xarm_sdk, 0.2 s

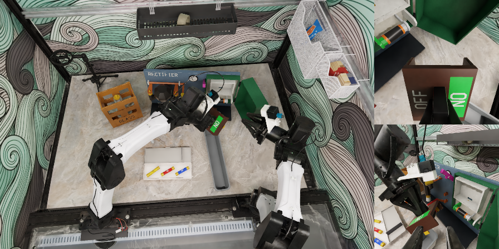R 275 -264 268, 68 72 -11, 72 -69 -5, 26. L 319 -141 189, 20 -64 -74, -80 -54 25, 13. Camera -103 -26 992, 46 -2 -89, -7 -100 -1
right.set_servo_cartesian([275.3, -264.2, 267.7, -156.7, -82.9, 23.0])
right.set_gripper_position(233)
left.set_servo_cartesian([319.4, -141.3, 188.7, 161.0, -38.7, -43.6])
left.set_gripper_position(114)

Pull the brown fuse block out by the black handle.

right.set_servo_cartesian([277.6, -228.7, 291.9, -151.2, -84.2, 24.9])
right.set_gripper_position(232)
left.set_servo_cartesian([310.0, -138.3, 222.5, 149.2, -40.4, -36.6])
left.set_gripper_position(0)
